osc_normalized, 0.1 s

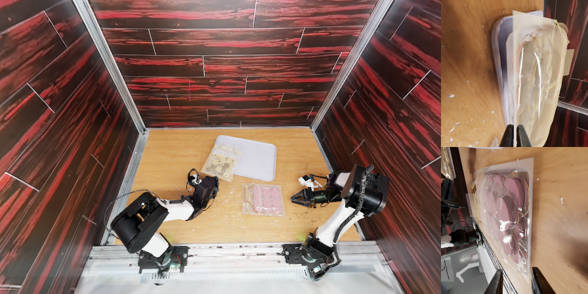R 217 -291 49, 9 88 -47, -6 -47 -88, 24. L 319 83 84, 83 -33 -44, 41 -16 90, 2. Camera -120 70 885, 62 -1 -78, -2 -100 0

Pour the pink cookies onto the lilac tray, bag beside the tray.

[0.000, 0.000, 0.000, 0.000, 0.000, 0.000, 0.46, 0.001, 0.001, -0.012, 0.021, 0.049, -0.002, 1.00]
